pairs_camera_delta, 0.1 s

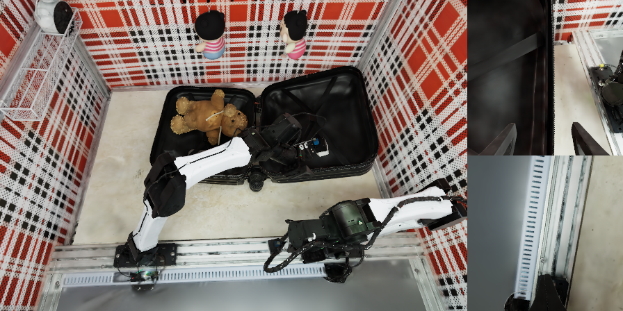R 165 269 754, -35 54 76, -20 -84 50, 0. L 234 33 819, 80 35 50, -7 86 -50, 54. Camera 930, -1 -50 -86

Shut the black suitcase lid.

R: position x=+0 y=+0 z=+0 | L: position x=+5 y=-2 z=-9 rotation rx=-0.3 ry=+1.2 rz=+0.1 grip=-1
